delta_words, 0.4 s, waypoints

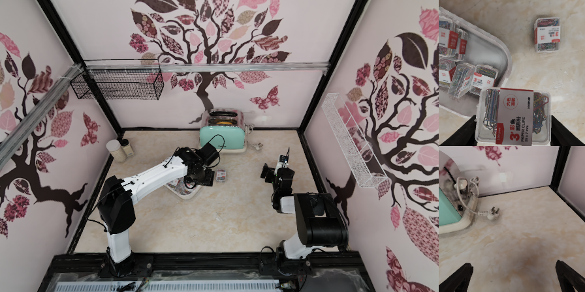R 263 788 522, 11 35 93, 98 8 -15, 93. L -87 753 430, 3 96 26, 99 1 -15, 69. Camera 899, -1 77 64, 100 1 0

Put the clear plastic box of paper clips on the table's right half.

L right 90 down 48 near 68 tipaway 20 ccw 12 tipright 5 close 13
